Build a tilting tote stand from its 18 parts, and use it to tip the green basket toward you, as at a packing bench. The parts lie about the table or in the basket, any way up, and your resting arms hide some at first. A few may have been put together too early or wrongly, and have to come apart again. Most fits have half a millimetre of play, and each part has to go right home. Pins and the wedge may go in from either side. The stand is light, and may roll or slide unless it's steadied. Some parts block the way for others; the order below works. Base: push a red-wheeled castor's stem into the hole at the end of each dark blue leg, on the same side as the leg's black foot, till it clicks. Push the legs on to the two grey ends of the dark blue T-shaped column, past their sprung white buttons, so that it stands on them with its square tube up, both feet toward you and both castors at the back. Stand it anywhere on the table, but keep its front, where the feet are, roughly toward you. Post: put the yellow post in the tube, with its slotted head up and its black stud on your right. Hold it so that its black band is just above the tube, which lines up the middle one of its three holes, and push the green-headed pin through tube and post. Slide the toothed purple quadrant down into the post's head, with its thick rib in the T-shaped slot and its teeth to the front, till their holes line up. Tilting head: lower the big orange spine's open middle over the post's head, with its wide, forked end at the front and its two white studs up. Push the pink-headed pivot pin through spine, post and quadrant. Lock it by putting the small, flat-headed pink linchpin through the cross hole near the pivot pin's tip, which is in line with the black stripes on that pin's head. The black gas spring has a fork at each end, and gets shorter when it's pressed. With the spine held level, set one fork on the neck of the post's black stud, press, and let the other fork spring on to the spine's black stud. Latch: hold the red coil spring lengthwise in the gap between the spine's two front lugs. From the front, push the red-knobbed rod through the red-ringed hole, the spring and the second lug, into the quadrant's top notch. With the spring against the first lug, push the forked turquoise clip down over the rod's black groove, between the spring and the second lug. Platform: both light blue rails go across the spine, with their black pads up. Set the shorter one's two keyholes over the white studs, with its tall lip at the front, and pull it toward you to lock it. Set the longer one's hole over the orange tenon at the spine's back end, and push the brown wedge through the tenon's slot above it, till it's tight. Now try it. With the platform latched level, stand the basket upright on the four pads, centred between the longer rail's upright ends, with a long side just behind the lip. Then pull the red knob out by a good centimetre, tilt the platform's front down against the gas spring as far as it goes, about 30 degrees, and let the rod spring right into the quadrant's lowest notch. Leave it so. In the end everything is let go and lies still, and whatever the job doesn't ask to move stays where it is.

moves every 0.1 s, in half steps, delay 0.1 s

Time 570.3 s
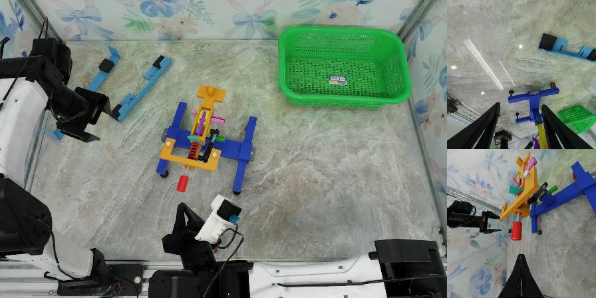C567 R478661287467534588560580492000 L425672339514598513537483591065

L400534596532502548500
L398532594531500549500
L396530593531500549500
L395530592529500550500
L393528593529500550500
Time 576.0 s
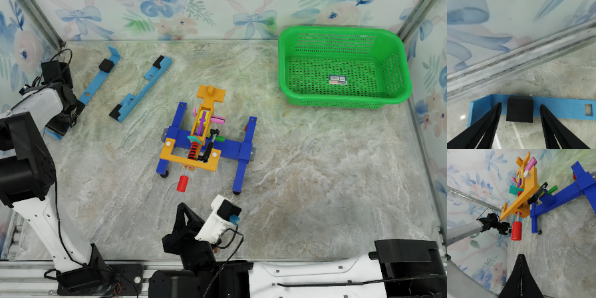C567 R478661287467534588560580492000 L380707362453586521542501591061

L502512496
L503510493
L501508494
L501504497
hold
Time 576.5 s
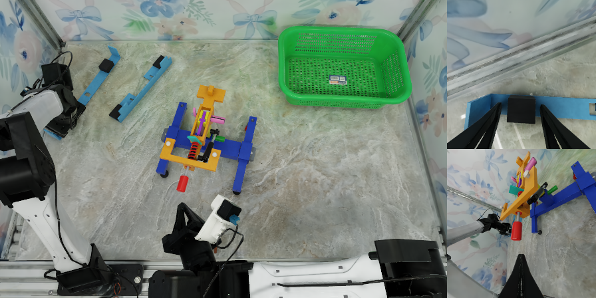C567 R478661287467534588560580492000 L380708361455587521543501590061

hold
hold
hold
L500498500500502500460
L500500500500500500460
L500498500500500500460
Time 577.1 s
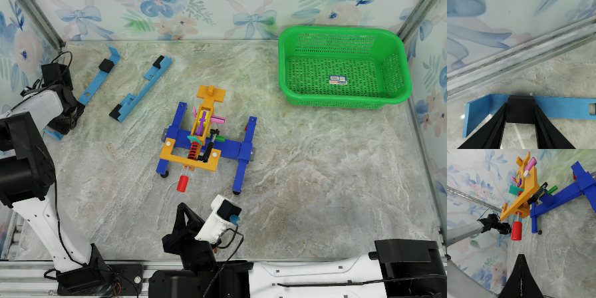C567 R478661287467534588560580492000 L380708361455587521543501590039

L500498500500500500464
L500498500500500500464
L500498500500500500464
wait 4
R526474512495502503500 L503468501
R554446525490504504500 L507438500
R560428554484508505500 L526406507503510498490
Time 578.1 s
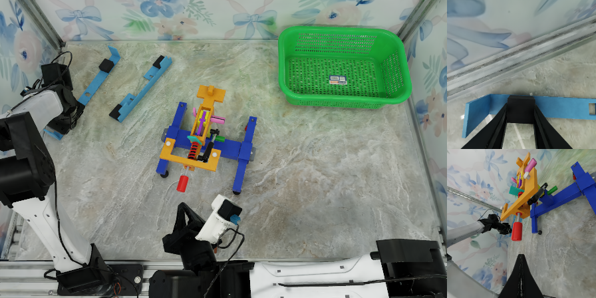C567 R480658287466534588558581491000 L380708361455587520543501590037

R553430578477512505500 L544380517507518496490
R521460583477510500500 L561374526513526494490
R502492574475504494500 L573378537515530493490
R488510564477500493500 L579394536514532492490
R478516563479498492500 L578406531513532490490
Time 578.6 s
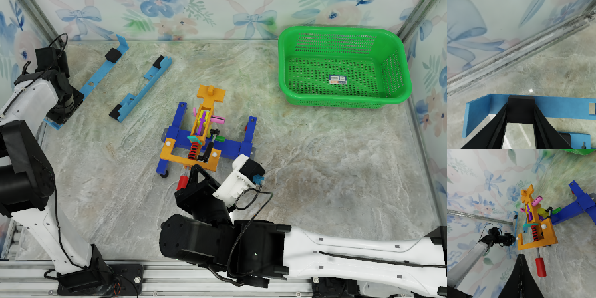C567 R487642304473540588548584477000 L389692364462588527555498584037

R473518566480498494500 L577408529513532490490
R471514567481498496500 L577402529515532490490
R470510568482498497500 L578394534518532491490
R470510568483498499500 L579392533518534491490
R470510568483498499500 L578392531518534491490
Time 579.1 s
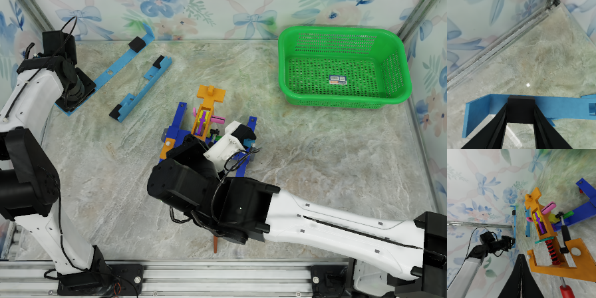C567 R483639318475545586544584468000 L401683368472590534568493573037

R477520543486496497500 L579394528518534491490
R484526520489492493500 L581394527518534491490
R491530501490492492500 L581394525518534491490
R490528499492492491500 L581392525518534491490
R490524499493494493500 L581396525518536491490
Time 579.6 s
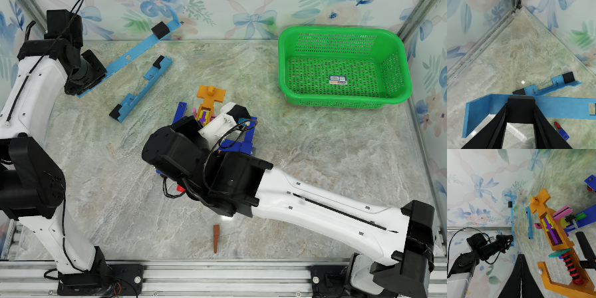C567 R481638326476549584541583464000 L414671374484589543580486558037

R491524501493494493500 L580400523515536490490
R491520501494496494500 L584410518515536490490
R496514500498496497500 L587422514513538490490
R497506499 L585442511508536490490
L589448503507540493490
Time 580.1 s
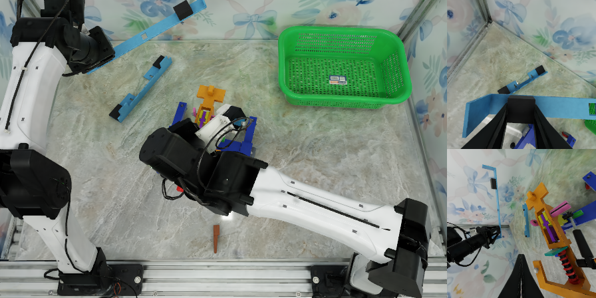C567 R480642325475552582545581463000 L428653378498584553589478539037

L592450492508542497490
L580456488506536499490
L579456479508538505490
L579452472507540512490
L562460475507532512490
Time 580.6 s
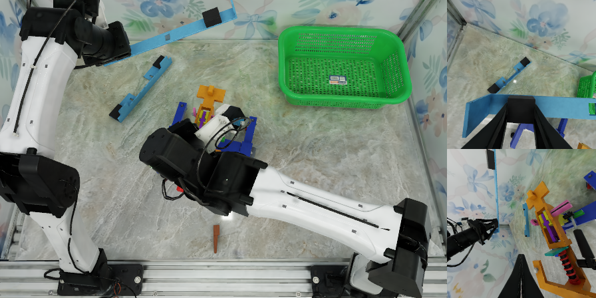C567 R479642325474552581546581463000 L443648376510585552596479516037

R503496501 L565454464510534513490
R503494501 L561454455512534516490
R503494501 L551454457513528513490
R503494501 L554448447514530515490
R503494501 L554446447516530514490
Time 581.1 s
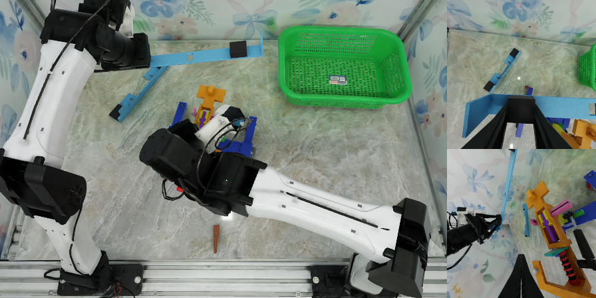C567 R479642325474552582546581463000 L455647369513586549599488495037

R503494501 L550452448514528515490
R503494501 L543464456513526513490
R503496501 L533474465514522510490
R503494501 L525482472511518507490
R503496501 L522476482514514503490
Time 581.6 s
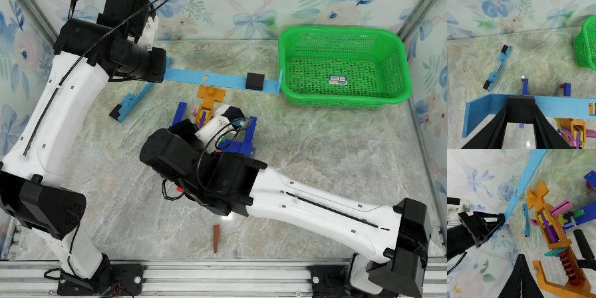C567 R479642325474552582545581463000 L462647361512587547598497480037

L520470494518510498490
L516470499520506497490
L513472501518502496490
L512474504516502495490
L511480503514502496490
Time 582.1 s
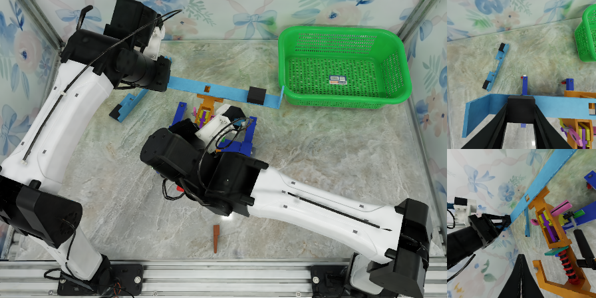C567 R479642325474551582545581463000 L464650359512587548597499476037

L513482501514502496490
L512480500511502495490
L511478498510502496490
L511478498508502497490
L511478498508502497490
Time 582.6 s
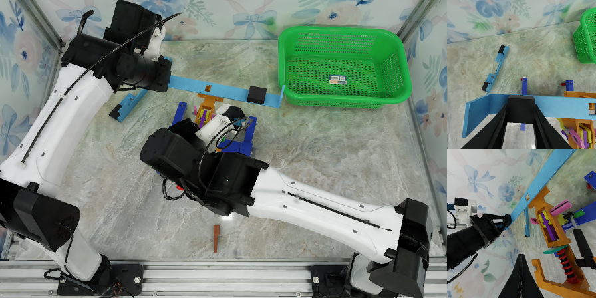C567 R479642325474551582545581463000 L464650359513586550597499476037

L511478498508502497490
L508480497508502497490
L504480500508500497490
L501482502506500499490
L500484504
